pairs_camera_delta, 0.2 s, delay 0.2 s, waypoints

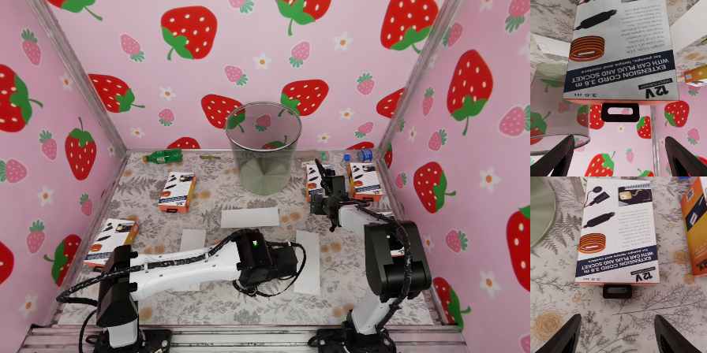R 215 94 971, 2 -1 100, 100 2 -2, 71. L -89 178 730, -33 -13 94, -90 33 -27, 88. Camera 885, 0 -63 -77

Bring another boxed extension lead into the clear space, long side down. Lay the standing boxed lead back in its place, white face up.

R: position x=+0 y=-1 z=+5 rotation rx=+0.2 ry=-0.2 rz=+0.2 grip=+1 | L: position x=+0 y=+1 z=+3 rotation rx=-0.2 ry=-0.3 rz=-0.2 grip=-1
